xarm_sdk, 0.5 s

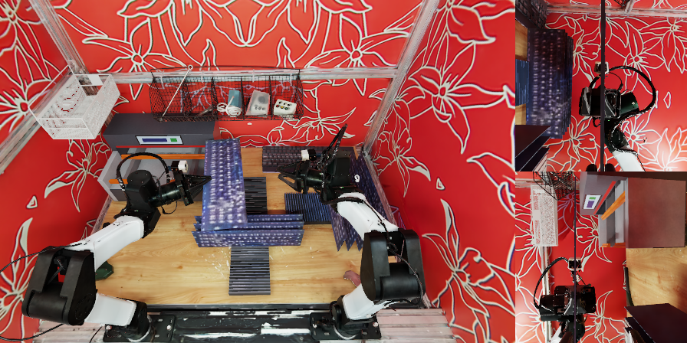R 389 -132 253, 38 91 -16, -1 -17 -99, 36. L 355 102 267, 41 -91 -1, 3 0 100, 2. Camera -125 -60 873, 64 1 -76, -1 -100 -2
right.set_servo_cartesian([389.5, -131.9, 252.6, -99.5, -3.1, -22.0])
right.set_gripper_position(328)
left.set_servo_cartesian([354.7, 102.2, 267.3, 90.6, 1.5, 24.3])
left.set_gripper_position(20)

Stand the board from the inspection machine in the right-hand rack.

right.set_servo_cartesian([357.6, -89.2, 284.7, -89.7, 0.3, -19.4])
right.set_gripper_position(340)
left.set_servo_cartesian([348.9, 58.9, 278.5, 89.8, -0.3, 18.0])
left.set_gripper_position(0)
